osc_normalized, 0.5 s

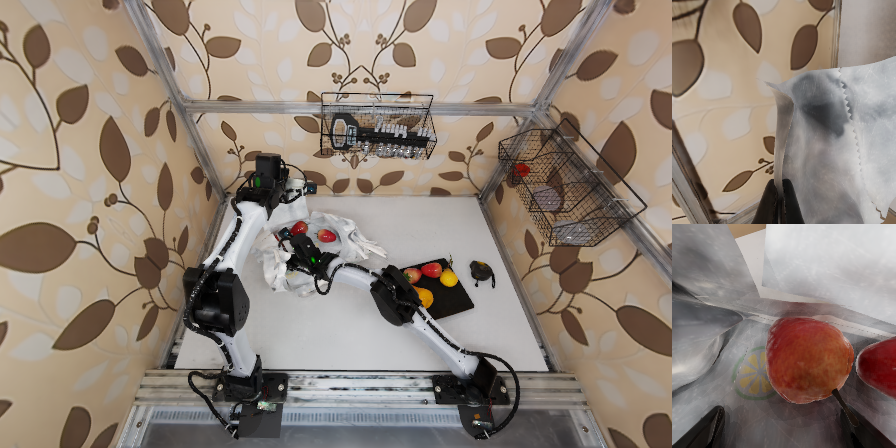R 443 258 20, 58 63 -51, 73 -68 -1, 77. L 530 242 294, 85 -1 -52, -52 9 -85, 2. Camera -122 69 890, 62 0 -78, 1 -100 0

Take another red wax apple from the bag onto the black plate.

[-0.036, -0.031, 0.058, 0.006, -0.003, 0.002, 0.42, 0.002, 0.001, 0.003, 0.000, -0.002, -0.004, 1.00]
